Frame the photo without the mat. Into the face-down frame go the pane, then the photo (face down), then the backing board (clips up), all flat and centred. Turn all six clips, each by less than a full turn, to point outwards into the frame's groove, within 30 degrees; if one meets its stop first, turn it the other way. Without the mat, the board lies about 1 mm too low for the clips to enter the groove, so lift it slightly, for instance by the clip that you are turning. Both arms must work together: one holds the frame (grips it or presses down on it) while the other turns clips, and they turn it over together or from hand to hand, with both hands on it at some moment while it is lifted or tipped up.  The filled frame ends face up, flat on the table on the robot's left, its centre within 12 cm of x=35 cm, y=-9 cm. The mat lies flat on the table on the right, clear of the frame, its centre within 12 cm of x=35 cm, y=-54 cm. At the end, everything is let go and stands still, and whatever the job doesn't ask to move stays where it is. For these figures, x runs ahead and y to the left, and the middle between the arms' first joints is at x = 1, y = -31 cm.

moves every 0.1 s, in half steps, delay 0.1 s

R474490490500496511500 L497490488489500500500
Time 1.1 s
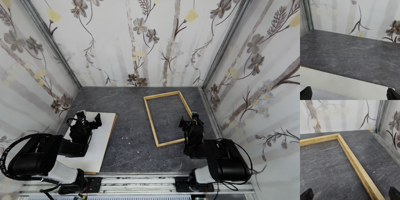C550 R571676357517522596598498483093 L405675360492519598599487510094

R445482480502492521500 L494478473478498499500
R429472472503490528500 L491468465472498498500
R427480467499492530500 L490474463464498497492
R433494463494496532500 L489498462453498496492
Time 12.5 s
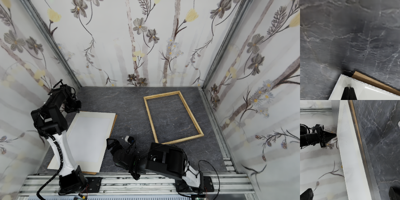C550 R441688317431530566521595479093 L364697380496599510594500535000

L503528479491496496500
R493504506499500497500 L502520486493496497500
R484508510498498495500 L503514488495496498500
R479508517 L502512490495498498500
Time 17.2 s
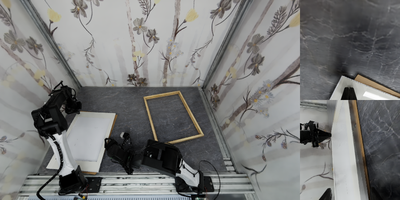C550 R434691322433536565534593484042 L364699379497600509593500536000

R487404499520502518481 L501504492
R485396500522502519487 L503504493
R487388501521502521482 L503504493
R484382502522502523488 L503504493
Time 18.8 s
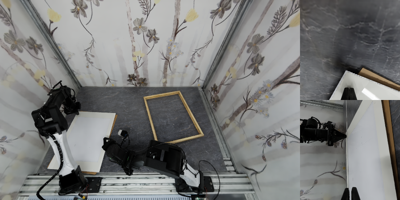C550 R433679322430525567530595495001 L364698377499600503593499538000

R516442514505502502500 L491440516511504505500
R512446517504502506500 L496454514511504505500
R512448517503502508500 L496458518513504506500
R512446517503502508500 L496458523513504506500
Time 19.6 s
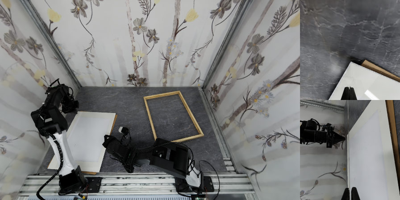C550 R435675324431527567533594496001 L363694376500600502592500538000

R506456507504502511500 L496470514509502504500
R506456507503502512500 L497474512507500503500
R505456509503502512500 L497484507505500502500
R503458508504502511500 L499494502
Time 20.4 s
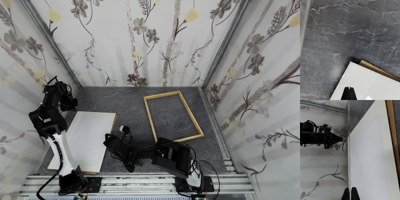C550 R436673325431527568533594496001 L362689379497600508593500537000

R494476499502500510500 L502508496
R494482499502500510500 L502508496
R494484499501500507500 L502508496
R495488498501500507500 L502508496
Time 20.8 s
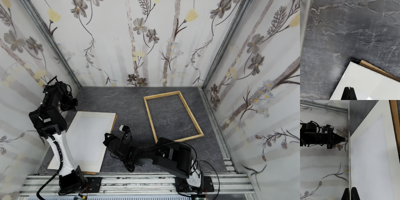C550 R436671325431525568531595497001 L362689379497600508593500537000

R496492498 L502508496
R498494499 L502508496
L502508496
L501506498
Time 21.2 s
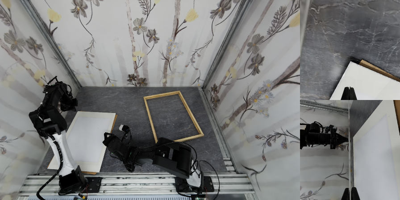C550 R436669325430523568529596497001 L362690378497600507593500537000

L500504500
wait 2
R528502511 L501476494504500502514
R556500521501498498500 L501452487508500501512
R580500527 L503426484512498503510
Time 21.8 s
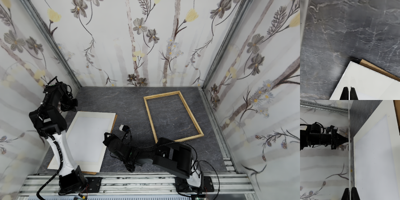C550 R437670325430523568528596497001 L362690378498600507593500537008

R563496526502494501500 L501420492515500505500
R556492523504490502500 L505412485517500506513
R554494516504486500500 L508420468516500503513
R568498515503484497500 L509424456514500502508
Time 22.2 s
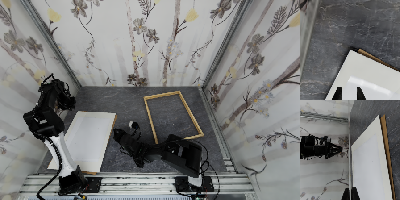C550 R449669331432523570527596495001 L363681376496599511593500537018

R552496512503486497500 L504436471514500502500
R551496514505486498500 L503436473515500505513
R554498511505484498500 L507440466515502505513
R569504513503484497500 L511440450515502505507
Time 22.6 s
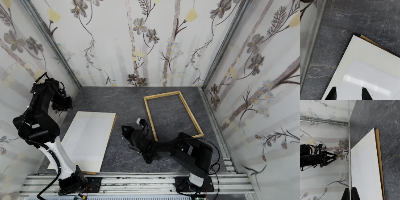C550 R461668336430522568527596496001 L364672368494599515592500538034

R552502510503486497500 L505444465516500503500
R550498511505486498500 L504440467518500504513
R552498510505482498500 L508446464516502503513
R566502510503480497500 L513450447512502503507
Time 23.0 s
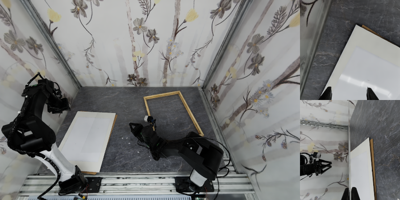C550 R472667340429522567527596497001 L366664360492598520592500539046

R551504510503484497500 L511456461512502503500
R548502506503484497500 L510452458514502504500
R549504504503480497500 L511458452512502503500
R563506506503480497500 L514458440510502502500
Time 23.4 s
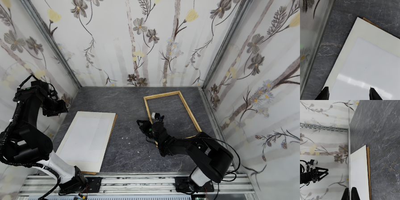C550 R484667344428521566527596498001 L367658352490597523592500539050

R552506506504484495500 L511462457510502502500
R548506502504482495500 L512462455510504502500
R547506499503478497500 L515466447508504501500
R562510504502478496500 L518466436508504501500
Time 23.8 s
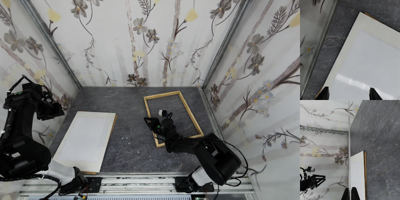C550 R495665349427520565526597499001 L368652343488595527592501539050

R549514502500482496500 L516468450508502501500
R545514498500478496500 L517468448508504501500
R546516496498476495500 L518472446507504499500
R561518501498476495500 L519474434505504498500
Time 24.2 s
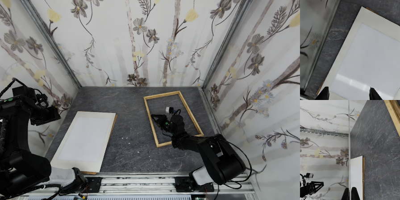C550 R506664353426518565525597502001 L370647334486594531592501539050

R547520499496480494500 L516476450504504500500
R540516498497478497500 L515480461504504500500
R541512501497476497500 L514488469503504499500
R558510513497476497500 L513492466
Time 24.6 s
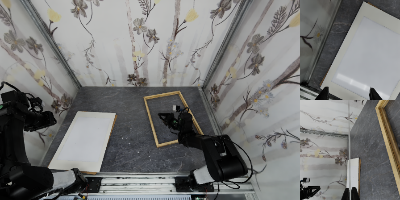C550 R518664356425518563526596503001 L372642325484593533592502539050

R547514512495482496500 L511492476503504497500
R542524508493478497500 L509494489505504498500
R545532503489476500500 L507498499503504497500
R558534508487476501500 L505502502
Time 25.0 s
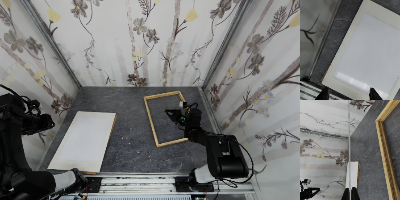C550 R529661361423516562527596508001 L373641321484593533592501539050

R548532506488480501500 L505500504
R542528504488478501500 L504500506
R545530503488478501500 L502500505
R558530507486476502500
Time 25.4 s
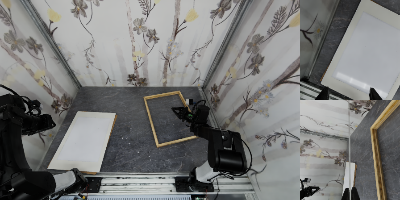C550 R540661365422517561528595510001 L373641321485593534592501539050

R549532502485482504500
R547534499484480506500
R546538496482478510500
R558534502484476510500
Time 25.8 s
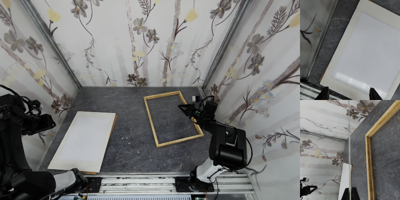C550 R551660370422519560531594512001 L374641321486593534592500538050

R546532496483480512500
R542532490483480514500
R539532487481478518500
R553530495482478520500
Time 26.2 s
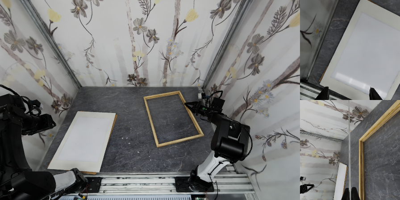C550 R563661375421522558535593513001 L374641321486593534592500538050

R536526483482482520500
R529532474482484525500
R519532471481482529500
R516528479484484530500
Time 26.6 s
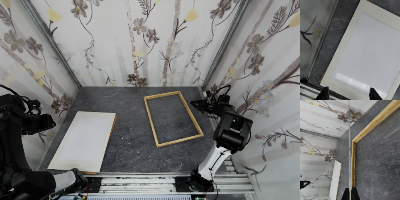C550 R574663379420526554539591514001 L373641322486593534592500538050

R510532474483490532500
R500528467483494534500
R494524475485496533500
R492524483488496532500
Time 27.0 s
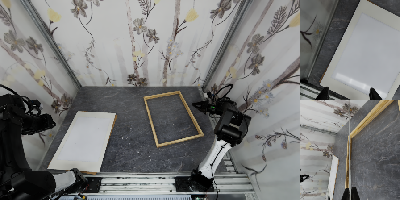C550 R578669379417527549538592514001 L373641322486593534592500538050

R490524484489498530500
R490524484489500528500
R489522486491500525500
R491526487493500525500
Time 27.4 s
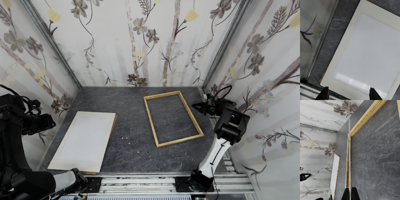C550 R578671379416526547535593513001 L373641322486593534592500538050

R491532487493500525500
R491532487491500525500
R491526487493502521500
R491520487494502519500
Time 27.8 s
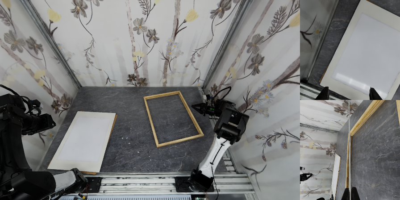C550 R578673379415524547533594512001 L373641322486593534592500538050

R491518487494500519500
R492514488494500517500
R492512488494500517500
R493512490493500515500
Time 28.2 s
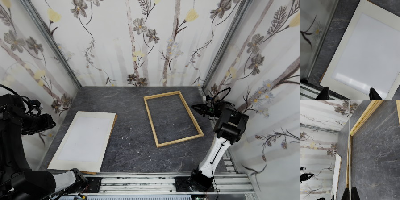C550 R578674378415522547531594512001 L373641322486593534592500538050

R494508493493500515500
R496502494495500511500
R497496497497502507500
R500490500498502505500
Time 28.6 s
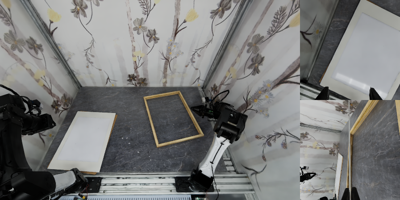C550 R577677377413520546528595511001 L373641322486593534592500538050

R500488500
R500488500
R500488500
R500490500
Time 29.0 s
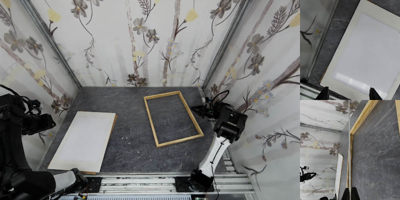C550 R577677377413519546527596512001 L373641322486593534592500538050

R498490499
R498490499
R498492499
R499492497
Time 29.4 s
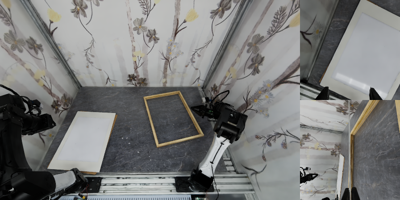C550 R577676377413518547526596510001 L373641322486593534592500538050

R499492497
R499494497
R499496497
hold
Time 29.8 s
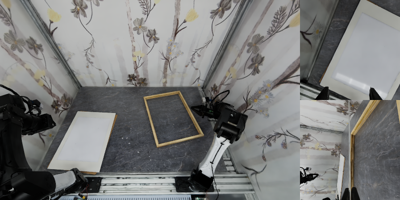C550 R577676377414518547526596510001 L373641322486593534592500538050

hold
hold
R502500490
R504502482
R505502474
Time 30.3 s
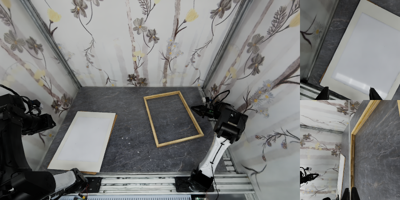C550 R577675377414518547525596510001 L373641322486593534592500538050

R505502469
R502502470
R501502470
R499502478
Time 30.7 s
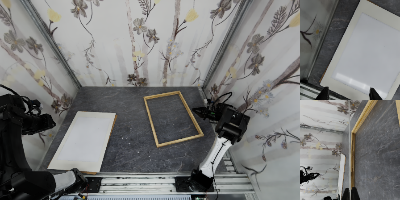C550 R579675373414517548525596510001 L373641322486593534592500538050

R496504485
R493508490
R492514494
R492518494
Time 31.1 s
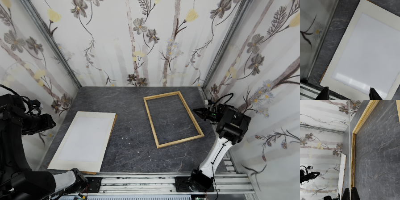C550 R579675371414516548524596511001 L373641322486593534592500538050

R493520497
R493524497
R495526498500496496500
R491526496498496495500
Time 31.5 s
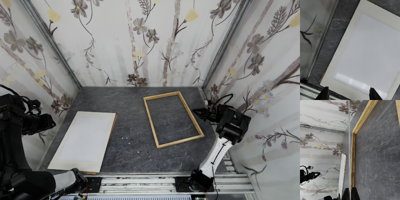C550 R579675371414516548524597511001 L373641322486593534592500538050

R487522494498496495500
R484522493498496495500
R481516494498496495500
R480510495499496493500
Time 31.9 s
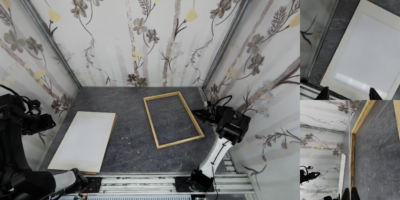C550 R578677370414515549523597510001 L373641322486593534592500538050

R479510497498496495500
R479512497498496495500
R481514498498496495500
R479514497497496497500
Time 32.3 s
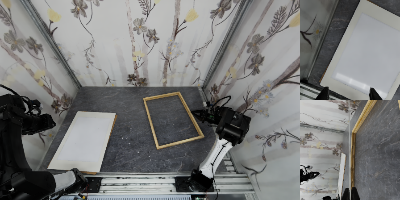C550 R576677369414516549524597511001 L373641322486593534592500538050

R479512497498496495500
R479512497498496495500
R479510497
R484512502
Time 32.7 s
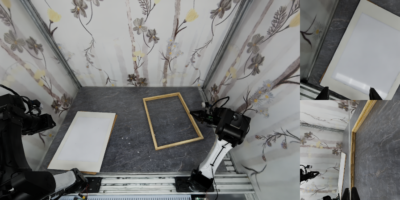C550 R574677368414516549524596511001 L373641322486593534592500538050

R488512503
R491514505
R494512504
R495512502
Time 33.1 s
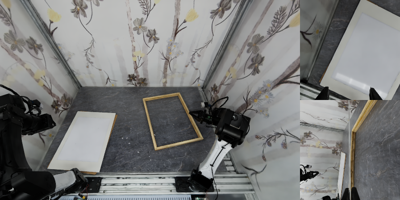C550 R573677367414516548524596511001 L373641322486593534592500538050

R495510502
R495510502
R495510502
R497510501
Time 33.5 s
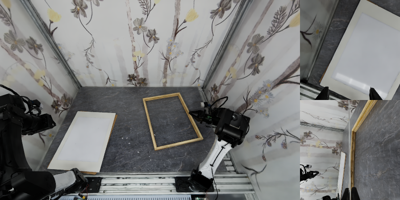C550 R572677368414516548524596511001 L373641322486593534592500538050

R500510500
R503508499
R503508499
R503506499
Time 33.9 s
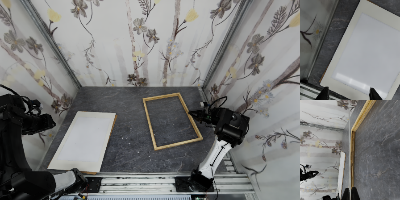C550 R572678368414517547525596510001 L373641322486593534592500538050

R503506499
R503506499
R503506499
R502504501
R502504501
R502504501
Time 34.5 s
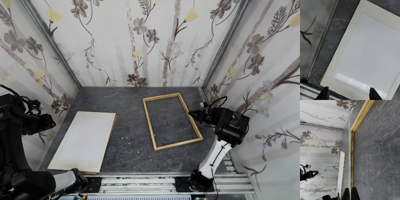C550 R571678368414518547525596509001 L373641322486593534592500538050

R502504501
R502504501
R502504501
R501504503
R501504503
R501504503
R507504503
R514504504
R512504503
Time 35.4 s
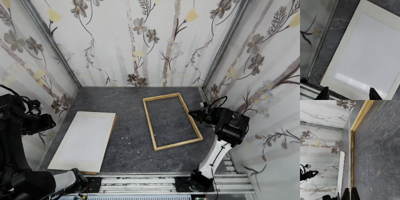C550 R572678368413518547525596509001 L373641322486593534592500538050

R506502501
R504502502
R500504504498500499500
R499508506
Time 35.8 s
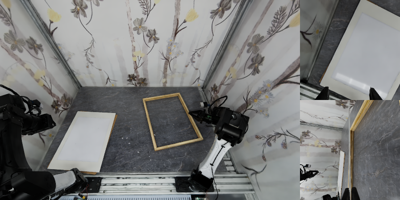C550 R572678368413518546525596509001 L373641322486593534592500538050

R499510508495500498500
R500512509495502498500
R498512510492502499500
R496508509
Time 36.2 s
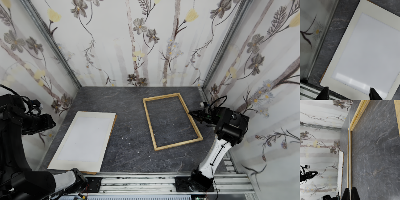C550 R573680369414520546526596506001 L373641322486593534592500538050

R495504506
R491504500
R486502498
R486502496
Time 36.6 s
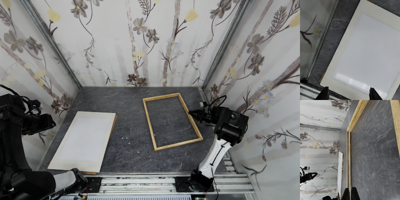C550 R572680370414521546526597505001 L373641322486593534592500538050

R488498497
R487490499489500495514
R487488499476502494508
R487482499466504493508
